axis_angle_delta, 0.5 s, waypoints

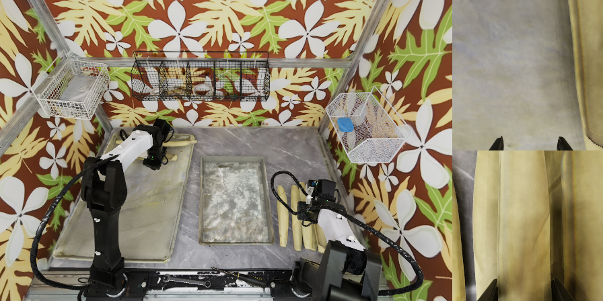R 242 -370 47, 38 -6 -92, -14 -99 0, 37. L 447 250 82, 16 25 -95, 97 -20 11, 43. Camera -118 -57 881, 63 0 -78, 0 -100 0

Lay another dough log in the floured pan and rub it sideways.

right position: 4.3 8.5 7.0; rotation: -0.15 -0.64 0.75 4.8; gripper: 0.0
left position: -11.6 -9.7 2.4; rotation: 0.29 -0.17 -0.94 35.4; gripper: 4.2
